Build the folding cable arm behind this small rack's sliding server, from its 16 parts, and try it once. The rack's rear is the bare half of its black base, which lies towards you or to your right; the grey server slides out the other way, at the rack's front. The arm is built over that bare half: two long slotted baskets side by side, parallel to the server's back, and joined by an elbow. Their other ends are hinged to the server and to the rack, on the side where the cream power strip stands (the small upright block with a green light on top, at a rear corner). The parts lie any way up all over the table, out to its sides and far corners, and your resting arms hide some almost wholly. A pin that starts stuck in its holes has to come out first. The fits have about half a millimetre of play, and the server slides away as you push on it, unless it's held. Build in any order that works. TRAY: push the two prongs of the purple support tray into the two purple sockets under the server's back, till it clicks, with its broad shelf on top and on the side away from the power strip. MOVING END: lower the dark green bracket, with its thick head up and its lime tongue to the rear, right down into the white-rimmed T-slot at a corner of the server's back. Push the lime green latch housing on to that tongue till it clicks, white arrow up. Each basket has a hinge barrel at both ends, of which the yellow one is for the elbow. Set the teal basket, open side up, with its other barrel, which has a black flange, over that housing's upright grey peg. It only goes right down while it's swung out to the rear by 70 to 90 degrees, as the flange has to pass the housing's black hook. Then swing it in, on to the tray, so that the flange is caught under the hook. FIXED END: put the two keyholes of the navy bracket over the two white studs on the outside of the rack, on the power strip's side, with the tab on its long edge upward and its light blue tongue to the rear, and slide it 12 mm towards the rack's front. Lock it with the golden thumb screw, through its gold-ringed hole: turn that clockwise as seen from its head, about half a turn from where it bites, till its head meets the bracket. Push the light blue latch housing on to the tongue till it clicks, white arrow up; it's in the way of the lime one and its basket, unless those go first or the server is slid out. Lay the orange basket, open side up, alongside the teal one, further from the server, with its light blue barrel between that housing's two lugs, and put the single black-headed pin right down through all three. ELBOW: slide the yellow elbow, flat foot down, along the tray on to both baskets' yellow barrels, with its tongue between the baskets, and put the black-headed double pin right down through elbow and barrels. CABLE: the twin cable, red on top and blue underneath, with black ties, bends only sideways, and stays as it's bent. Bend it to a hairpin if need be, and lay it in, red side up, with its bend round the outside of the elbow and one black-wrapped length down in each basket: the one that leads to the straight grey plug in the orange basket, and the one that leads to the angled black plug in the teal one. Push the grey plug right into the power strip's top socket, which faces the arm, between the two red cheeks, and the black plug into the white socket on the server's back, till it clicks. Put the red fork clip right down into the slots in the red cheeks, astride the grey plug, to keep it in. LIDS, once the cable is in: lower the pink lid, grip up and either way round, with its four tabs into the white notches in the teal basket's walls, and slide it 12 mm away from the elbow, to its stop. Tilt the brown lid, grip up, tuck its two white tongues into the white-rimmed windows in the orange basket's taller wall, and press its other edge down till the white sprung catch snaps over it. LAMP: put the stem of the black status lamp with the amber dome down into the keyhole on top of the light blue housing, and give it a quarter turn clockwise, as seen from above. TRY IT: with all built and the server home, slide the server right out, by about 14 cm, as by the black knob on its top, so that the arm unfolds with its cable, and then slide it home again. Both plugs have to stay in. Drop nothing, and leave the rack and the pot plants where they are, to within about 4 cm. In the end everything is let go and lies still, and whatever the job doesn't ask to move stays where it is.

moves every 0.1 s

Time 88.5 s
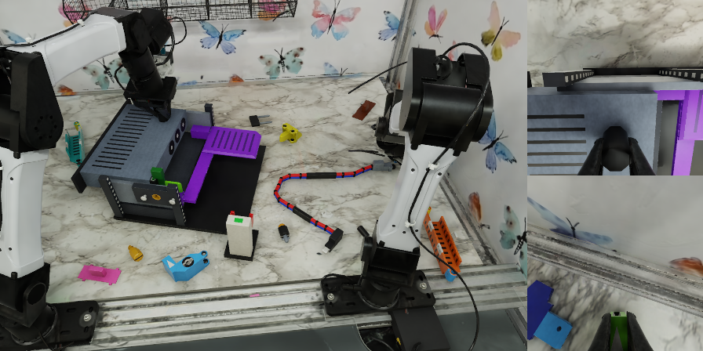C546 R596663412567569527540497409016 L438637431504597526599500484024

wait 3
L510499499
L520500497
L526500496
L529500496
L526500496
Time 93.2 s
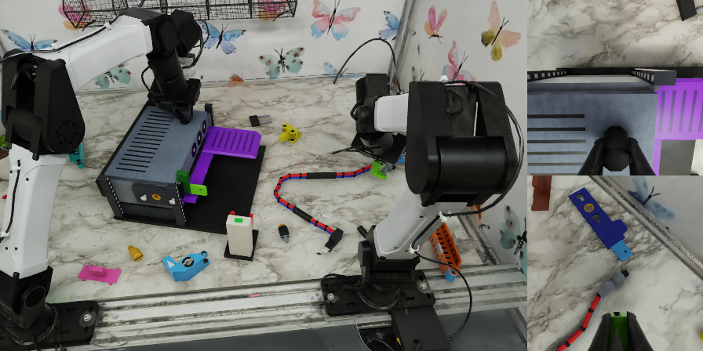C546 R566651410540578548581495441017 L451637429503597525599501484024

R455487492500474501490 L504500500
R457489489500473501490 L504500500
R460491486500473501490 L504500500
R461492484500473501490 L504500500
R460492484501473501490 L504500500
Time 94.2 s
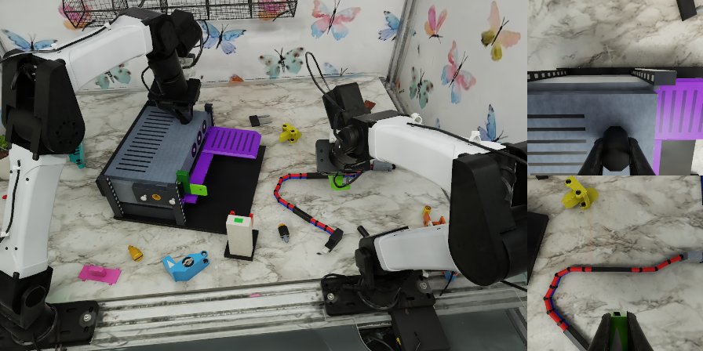C546 R535647397498582557600498507017 L451637429503597525599501484024

R456493494503472502490 L504500500
R455493496504472502490 L504500500
R454492499504472503490 L504500500
R453491502505472504490 L504500500
R451487506506473505490 L504500500
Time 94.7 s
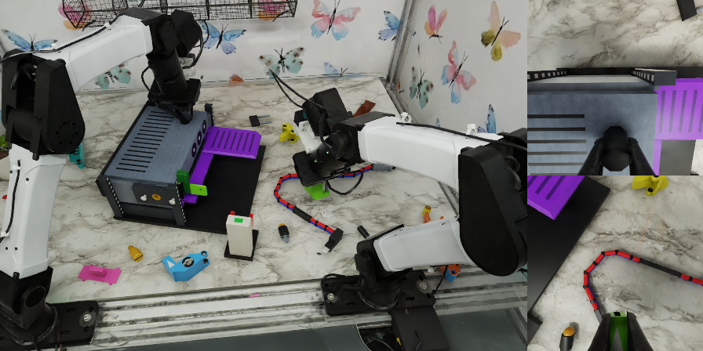C546 R521650391479585549591500541017 L451637429503597525599501484024

R447482509509472507490 L504500500
R445479510510472508490 L504500500
R444479507511472509490 L504500500
R444479504511472509490 L504500500
R444479501511471510490 L504500500
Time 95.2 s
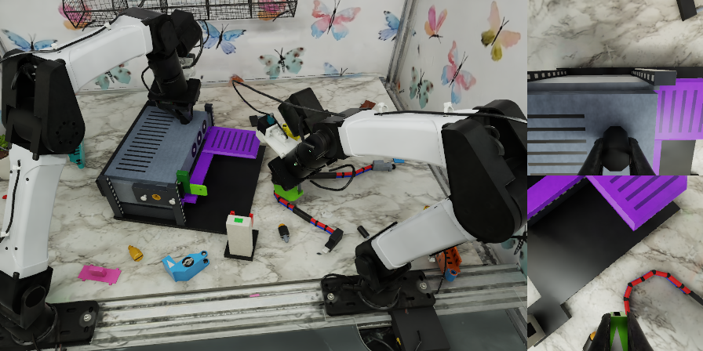C546 R504650389460583538572502569017 L451637429503597525599501484024

R444479499511472510490 L504500500
R444479496511472511490 L504500500
R444479494511471511490 L504500500
R448479493510473512490 L504500500
R453479494510476512490 L504500500
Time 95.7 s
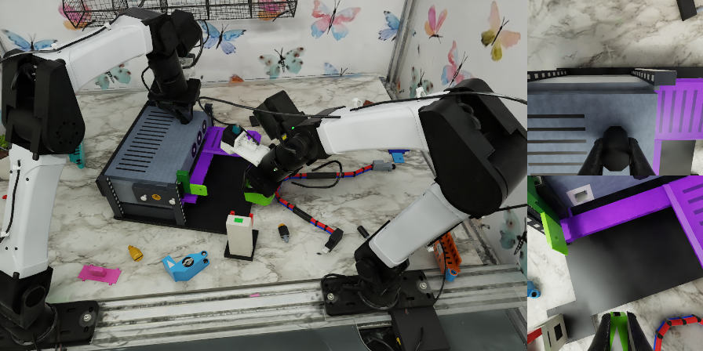C546 R489650383445580525545503589017 L451637429503597525599501484024

R459479495510480511490 L504500500
R468480499509486510490 L504500500
R471480501508488510490 L504500500
R473481501507489510490 L504500500
R473481500507489509490 L504500500
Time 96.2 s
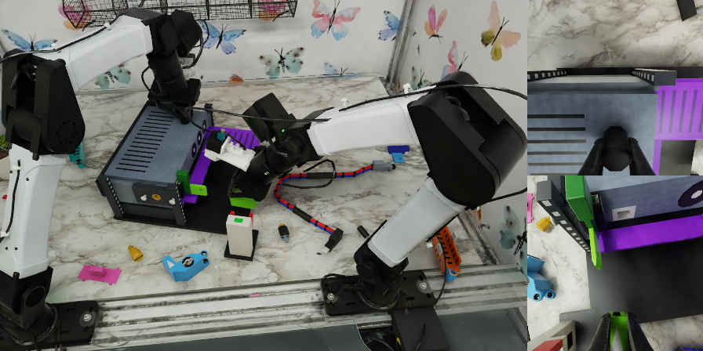C546 R482649379439577517530502595017 L451637429503597525599501484024

R474482500507490509490 L504500500
R476481501507491509490 L504500500
R477482502506492509490 L504500500
R477482502506492509490 L504500500
R477482502506492509490 L504500500
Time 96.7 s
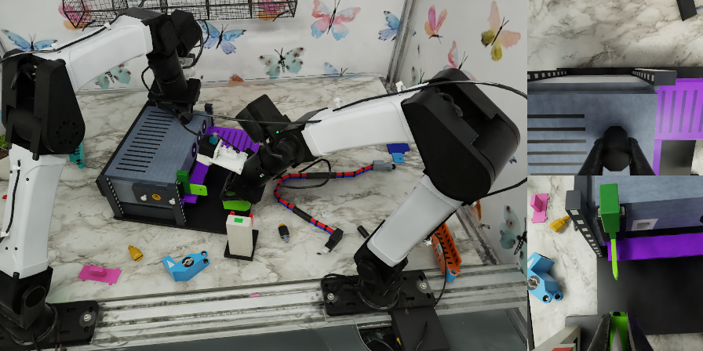C546 R478649377436576513522502598017 L451637429503597525599501484024

R479482503506494509490 L504500500
R482483505506496508490 L504500500
R484483506505497508490 L504500500
R485483506505497507490 L504500500
R485484506505497507490 L504500500
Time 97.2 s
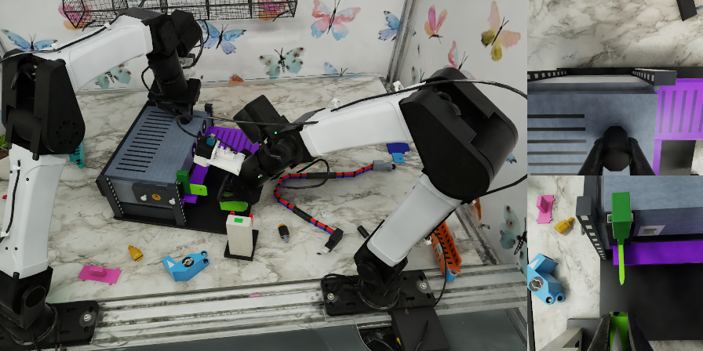C546 R477648377435575512519501598017 L451637429503597525599501484024

R485484507505498507490 L504500500
R487486506504498507490 L504500500
R491490504503499505490 L504500500
R495495502502499503490 L504500500
R498498501 L504500500
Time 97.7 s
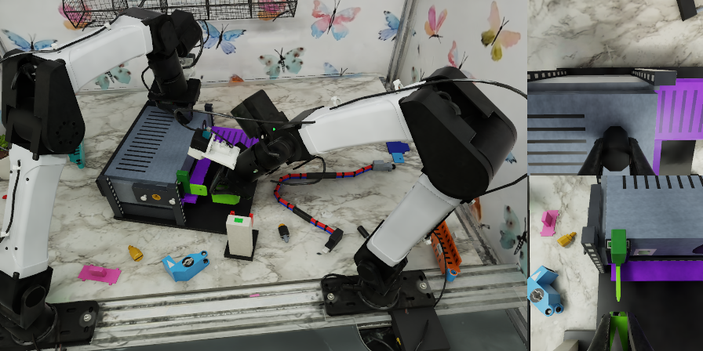C546 R473645378430570514518498598017 L451637429503597525599501484024

L504500500
L504500500
L504500500
L504500500
R498500500 L504500500
R495500500 L504500500
R493499501501500500490 L504500500
R496499502 L504500500
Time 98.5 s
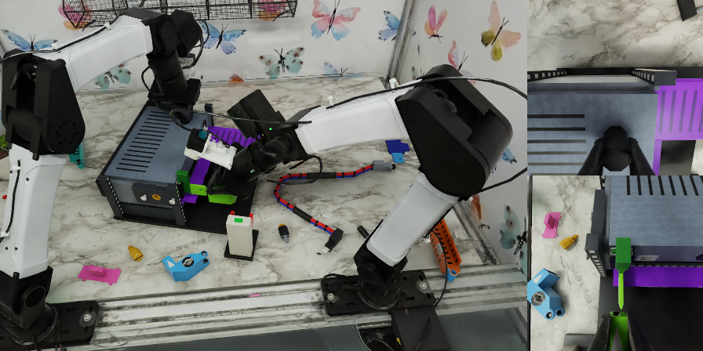C546 R471644378430570513516498599017 L451637429503597525599501484024

R498499503 L504500500
R500500503 L504500500
R500500503 L504500500
R501500503 L504500500
R501500502 L504500500
R501500502 L504500500
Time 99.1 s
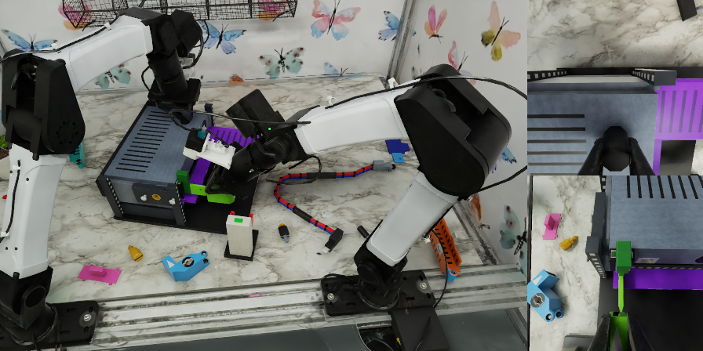C546 R471644378429570513516497599017 L451637429503597525599501484024

R501500502 L504500500
R501500502 L504500500
L504500500
L504500500
L504500500
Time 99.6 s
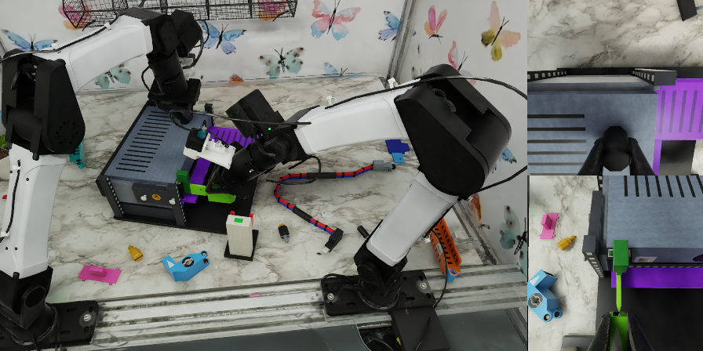C546 R471644378430570514517497599017 L451637429503597525599501484024

L504500500
L504500500
R500500500500501500490 L504500500
L504500500
L504500500
L504500500
L504500500
L504500500
L504500500
L504500500
L504500500
L504500500
L504500500
L504500500
L504500500
L504500500
R497500500 L504500500
R494500501 L504500500
R490500502 L504500500
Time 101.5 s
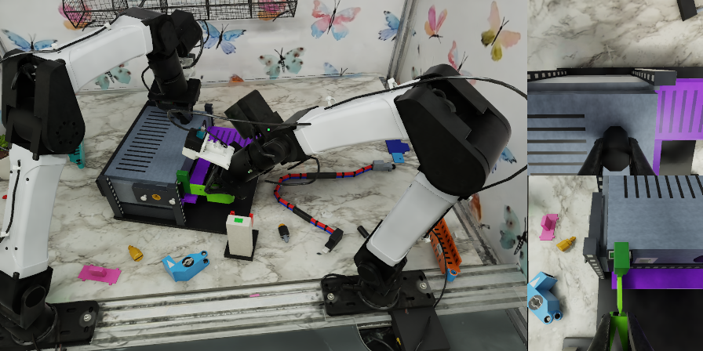C546 R471644378430570515517497598017 L451637429503597525599501484024

R486500504 L504500500
R483499506 L504500500
R479497507 L504500500
R478493507502499504490 L504500500
R474488507503498507490 L504500500
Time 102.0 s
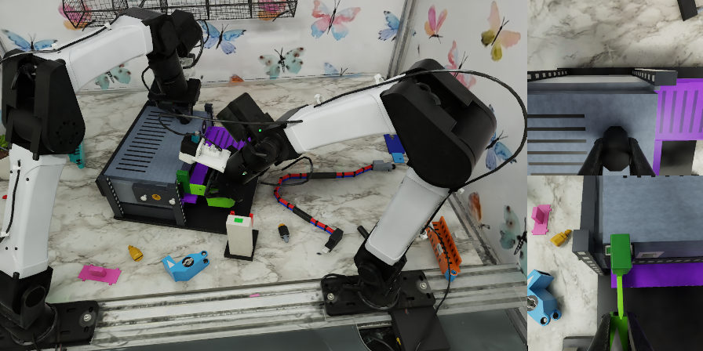C546 R470648378435575514520499598017 L451637429503597526599501484024

R472483507504498509490 L504500500
R469480508505497510490 L504500500
R467478508506497512490 L504500500
R465476509506496513490 L505500500
R464475509506496514490 L506500500
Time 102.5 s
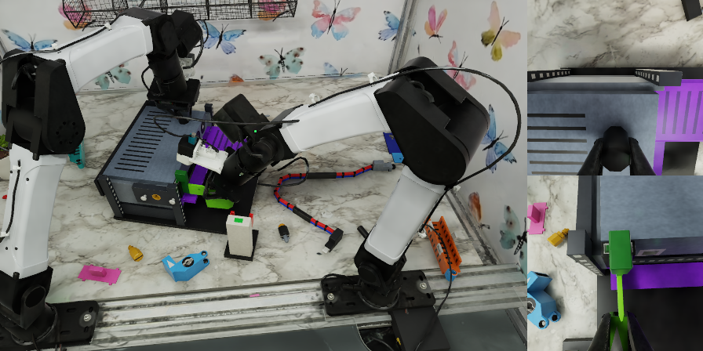C546 R469649378437577514521499598017 L450637429501597526599503485024

R465474509506496514490 L507500500
R466473509507496514490 L508500499499501497490
R467473509507495514490 L509500499499501496490
R467473509507495514490 L509500499499501496490
R467473509507495515490 L509500499499501496490
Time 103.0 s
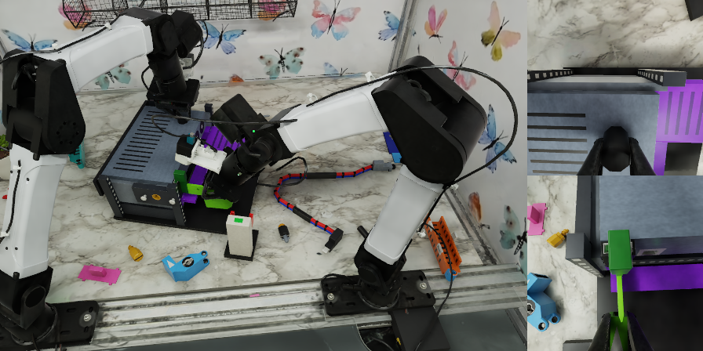C546 R469649378438577514521499598017 L449637429499597526599504485024

R468473508507495515490 L509500499499501496490
R468473508507495515490 L509500499499501496490
R468473509507495515490 L509500499499501496490
R468473508507495515490 L510500499499501496490
R467473508507495515490 L509500499499501496490
R468473508507495515490 L509500499499501496490
R468473508507495515490 L510500499499501496490
R468473509507495515490 L510500499499501496490
R500500500500500500490 L509500499499501496490
L510500499500501495490
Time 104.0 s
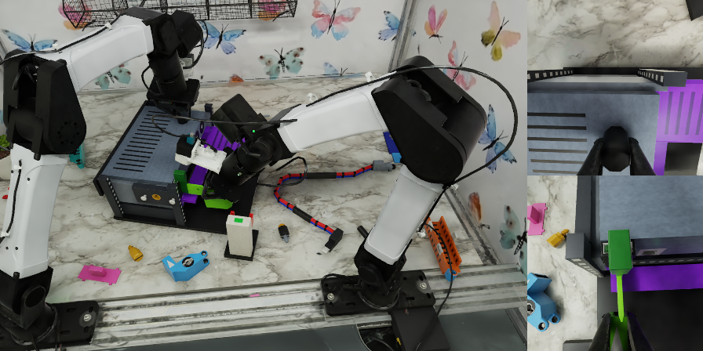C546 R469649378438577514522500598017 L450637429499597526599505485024

L510500499500502495490
R497498500 L508500499499501496490
R496497501 L506500500499501496490
R496497501 L506500500500501496490
R497497500 L506500500500501496490
R499497500 L506500500500501496490
R501491500502498506490 L505500500499501496490
R504486501504497509490 L505500500500501496490
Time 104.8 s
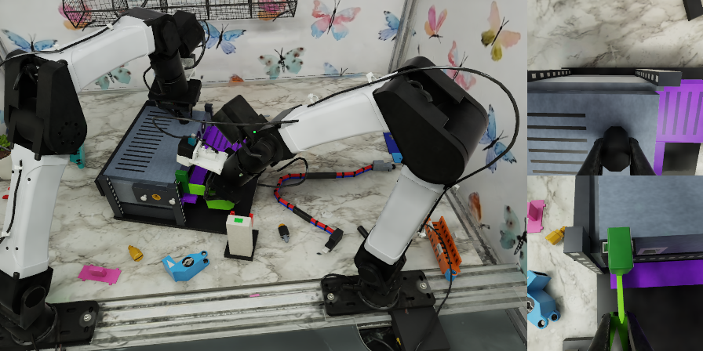C546 R470649378438577515522499598017 L451637429500597526599504485024

R505481501505496512490 L505500500500501497490
R504478501505495514490 L503500500
R504486500503496509490 L503500500
R504495499501496504490 L503500500
R503502497 L503500500
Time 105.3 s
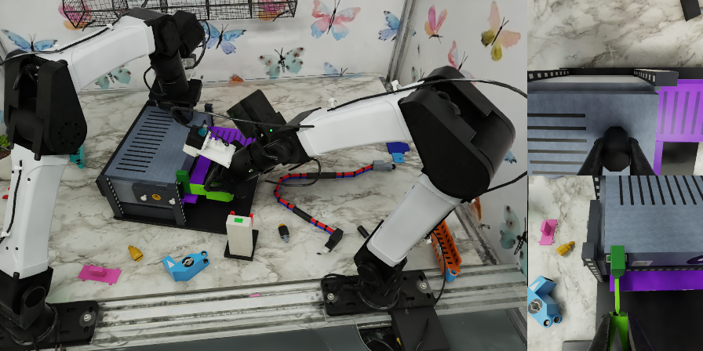C546 R471643379428567517519496598017 L451637429500597526599504485024

R503502498 L502500500
R503502498 L503500500
R503502498 L503500500
R503502498 L502500500
R503502498 L503500500
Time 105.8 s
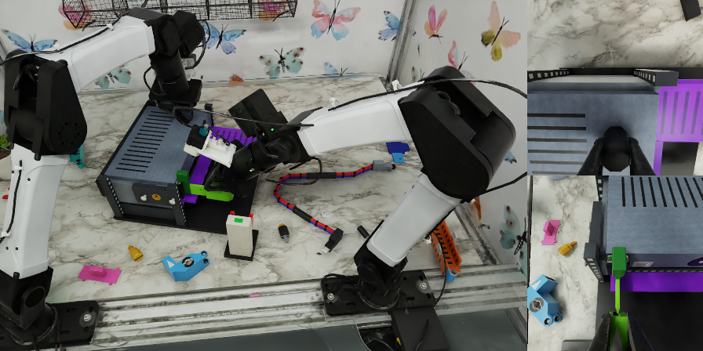C546 R471643379427567515517497598017 L451637429500597526599504485024

R503503498 L502500500
R503503498 L503500500
R503503499 L503500500
R502503500 L503500500
R502503500 L503500500
R502503500 L503500500
R500503501 L503500500
R498502502500502499490 L503500500
R498502502 L503500500
R498502503 L503500500
R499502504 L503500500
R499502504 L503500500
R499502504 L503500500
R499502504 L502500500
R498502503 L502500500
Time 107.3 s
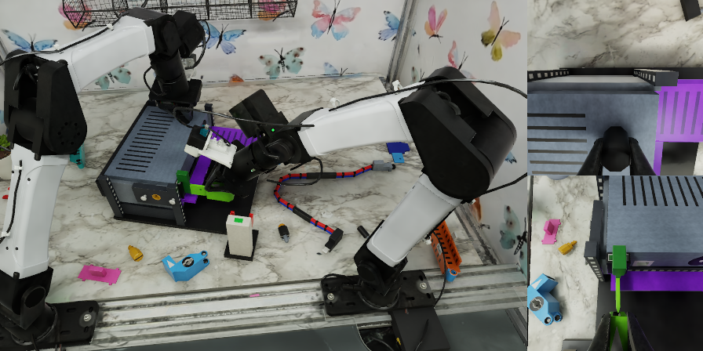C546 R471643379427567515517497598017 L451637429500597526599504485024

R498501503 L503500500
R498500502 L503500500
R498498501 L503500500
R498497500 L503500500
R498497500 L503500500
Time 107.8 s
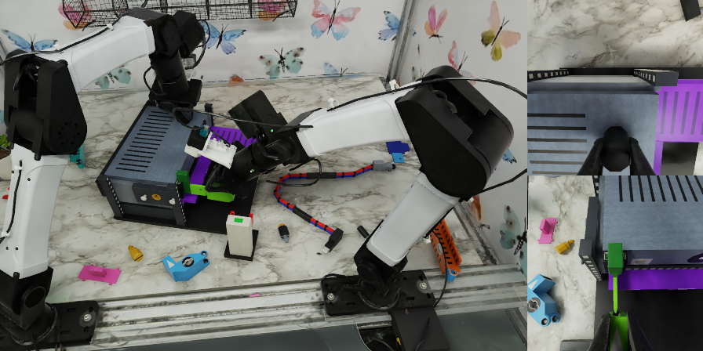C546 R471644379428567516519497598017 L451637429500597526599504485024

R498497500 L502500500
R498497500 L503500500
R499498501 L503500500
L503500500
L503500500
L502500500
R499500499 L503500500
R499500498 L502500500
R499500498 L503500500
L502500500
L503500500
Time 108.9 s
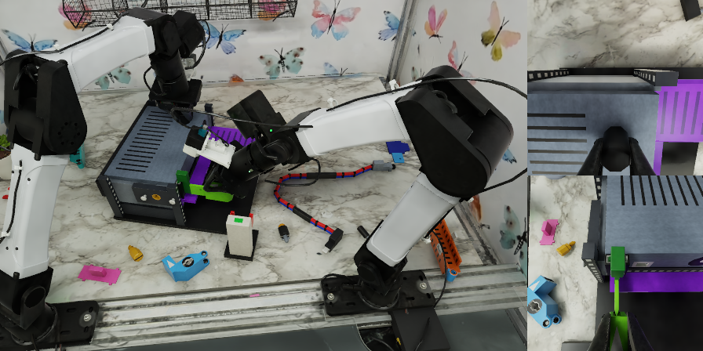C546 R470643379428567516518496598017 L451637429500597526599504485024

L503500500
L503500500
L503500500
L502500500
L502500500
L502500500
L503500500
L503500500
L503500500
L503500500
L503500500
R500501499 L502500500
L502500500
L503500500
L503500500
L503500500
L503500500
L502500500
L502500500
L503500500
L503500500
L503500500
L503500500
L503500500
L502500500
R500500499 L502500500
L503500500
R498500500 L503500500
R496500500 L502500500
R494499501 L503500500
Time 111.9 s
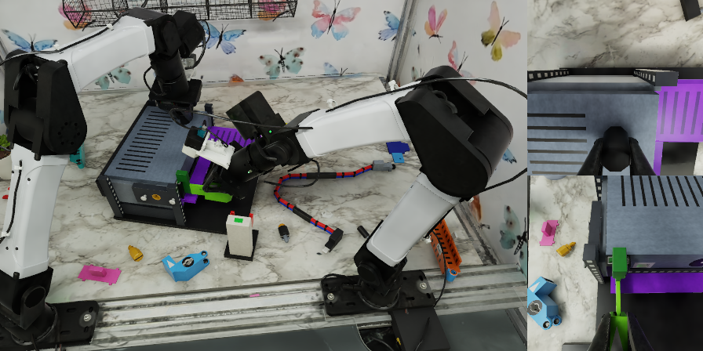C546 R470643378427567516518496598017 L451637429500597526599504485024

R492499502 L503500500
R492498503 L503500500
R493497503 L502500500
R494496502 L503500500
R494496502 L503500500
R494496502 L503500500
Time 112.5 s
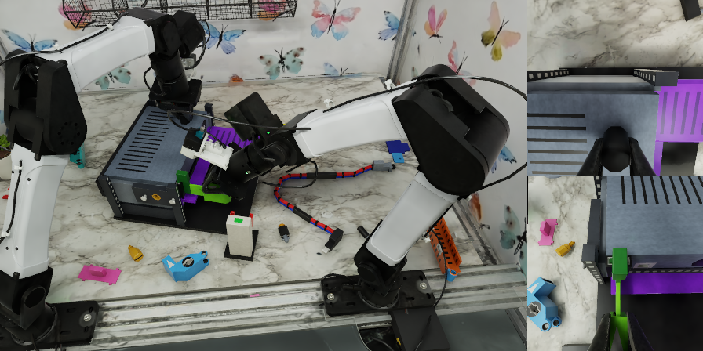C546 R469644379428568516519497598017 L451637429500597526599504485024

R494496502 L502500500
R495496501 L503500500
R497497501 L503500500
R498498500 L502500500
R498498500 L502500500
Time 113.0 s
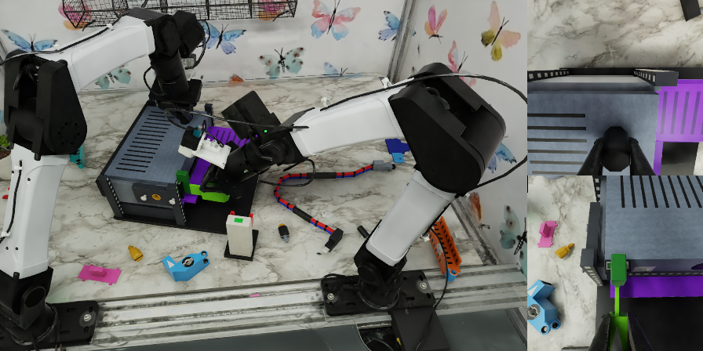C546 R468644379428568516519496598017 L451637429500597526599504485024

R498498500 L502500500
R499498500 L503500500
R499498500 L502500500
R499498500 L502500500
R499498500 L502500500
R499498500 L502500500
R499498500 L503500500
R499498500 L503500500
R499498500 L502500500
R499498500 L503500500
R494498501 L503500500
R489497502 L503500500
R484497503 L503500500
R483497503 L503500500
R487498502 L503500500
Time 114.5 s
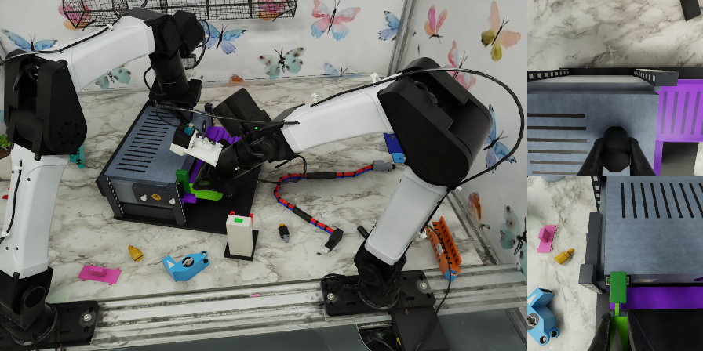C546 R464643380428568516518497598017 L451637429500597526599504485024

R490497501501500502490 L503500500
R490496501502500503490 L503500500
R489495502502499503490 L502500500
R487493502502499504490 L503500500
R484491503503499505490 L503500500
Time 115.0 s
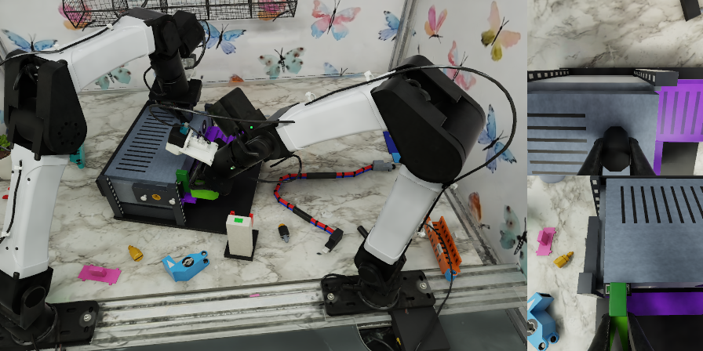C546 R462643380429568516519497598017 L451637429500597526599504485024

R487491502503499505490 L502500500
R489492502503499505490 L502500500
R489492502502499505490 L503500500
R489492501502499505490 L503500500
R489492502503499505490 L502500500
R489492501503499505490 L503500500
R490492502503499505490 L503500500
R490492502502499505490 L503500500
R490492502502499505490 L503500500
R490492502503499505490 L503500500
R490491502503499505490 L503500500
R490492502503499505490 L503500500
R490492502503499505490 L503500500
R492494501502499504490 L503500500
R494496501501499503490 L502500500
R496498500 L503500500
R498500500500499501490 L503500500
R500502499500500500490 L503500500
R501504499 L503500500
R501504499 L502500500
R501504499 L503500500
R501504499 L503500500
R501504499 L502500500
R501504499 L502500500
R501504499 L503500500
R501504499 L503500500
